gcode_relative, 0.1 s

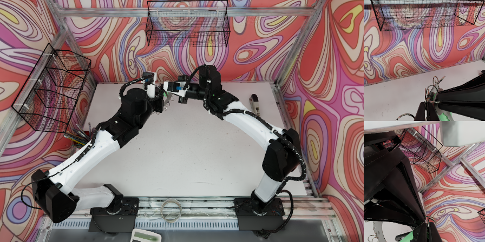R 356 79 376, 31 94 -12, 74 -17 65, 2. L 352 107 364, 93 -29 -21, -30 -95 0, 2. Camera -184 -1 937, 56 2 -83, 1 -100 -2

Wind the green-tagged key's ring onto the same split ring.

T1 G91 G1 X0.1 Y0.0 Z0.3 A0.0 B0.0 C0.0 S0.0
T2 G91 G1 X0.0 Y0.0 Z0.0 A0.0 B0.0 C0.0 S0.0
